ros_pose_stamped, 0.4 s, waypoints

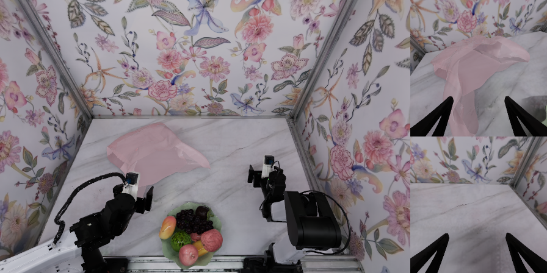R 370 -314 82, 95 -1 -33, 0 -100 3, 94. L 242 171 156, 90 -14 -41, -19 -98 -9, 87. Camera -127 -62 884, 64 -1 -77, 0 -100 1
right_pose: {position: {x: 0.3701, y: -0.3139, z: 0.0823}, orientation: {x: 0.814, y: 0.006, z: 0.580, w: 0.012}}
right_gripper: {position: 0.0940}
left_pose: {position: {x: 0.2422, y: 0.1714, z: 0.1555}, orientation: {x: 0.832, y: -0.105, z: 0.545, w: 0.013}}
left_gripper: {position: 0.0866}

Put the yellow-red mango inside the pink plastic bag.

left_pose: {position: {x: 0.1838, y: 0.1533, z: 0.1584}, orientation: {x: 0.856, y: -0.128, z: 0.498, w: 0.055}}
left_gripper: {position: 0.0861}
